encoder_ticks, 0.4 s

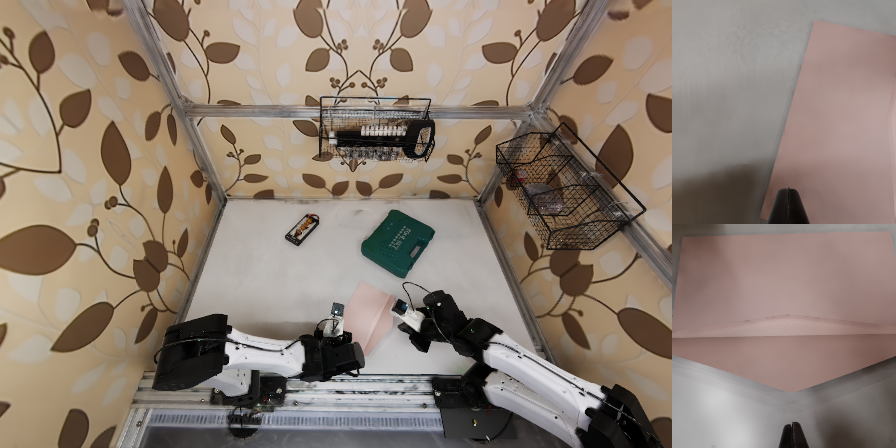R joints 37 50 20 -25 -15 -19, 159 -131 61, 30 54 -78, 87 -50 -1, 0. L joints -82 79 32 -19 -44 -57, 154 61 61, 72 -19 -67, -25 -97 2, 0. Camera -125 61 893, 63 1 -77, 1 -100 0
2465,2618,2281,1765,1883,1836,0,1118,2949,2411,1833,1551,1394,0

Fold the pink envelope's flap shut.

2475,2605,2281,1762,1890,1843,0,1114,2955,2417,1831,1531,1412,0
